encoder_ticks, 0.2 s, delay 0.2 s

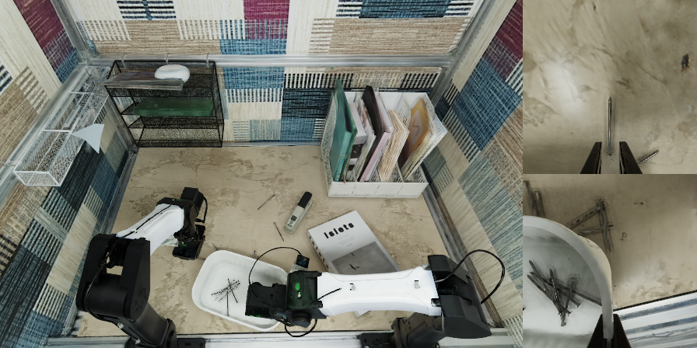R joints 83 95 70 -61 17 103, 90 -4 99, 28 4 -96, -34 -93 -13, 5. L joints -10 92 55 -52 0 -88, 259 255 36, -2 0 -100, 98 -22 -2, 16. Camera -112 62 886, 62 -2 -78, -2 -100 0
2989,3130,2849,1357,2239,3217,5,1930,3098,2676,1451,2049,1050,16

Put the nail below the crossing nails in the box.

2989,3130,2849,1357,2239,3217,0,1935,3125,2632,1530,2052,1049,18
